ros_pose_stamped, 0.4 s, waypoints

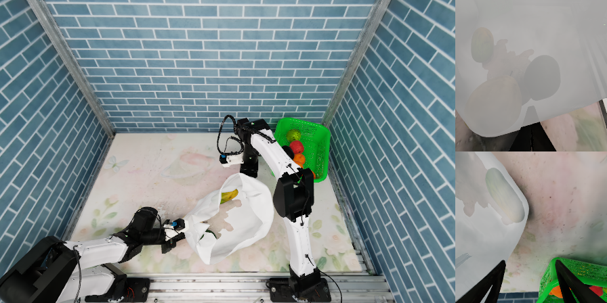R 395 -143 135, -1 3 -100, 100 -9 -2, 74. L 173 92 35, 20 -81 -55, -97 -23 -3, 0. Camera -115 -55 880, 64 -1 -77, 0 -100 1
right_pose: {position: {x: 0.3951, y: -0.1434, z: 0.1352}, orientation: {x: -0.738, y: -0.674, z: -0.005, w: 0.016}}
right_gripper: {position: 0.0737}
left_pose: {position: {x: 0.1728, y: 0.0920, z: 0.0347}, orientation: {x: 0.685, y: -0.551, z: 0.380, w: 0.287}}
left_gripper: {position: 0.0000}

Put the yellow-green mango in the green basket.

right_pose: {position: {x: 0.3541, y: -0.0609, z: 0.1081}, orientation: {x: -0.550, y: -0.835, z: 0.010, w: 0.023}}
right_gripper: {position: 0.0708}
left_pose: {position: {x: 0.1674, y: 0.0959, z: 0.0260}, orientation: {x: 0.698, y: -0.548, z: 0.361, w: 0.286}}
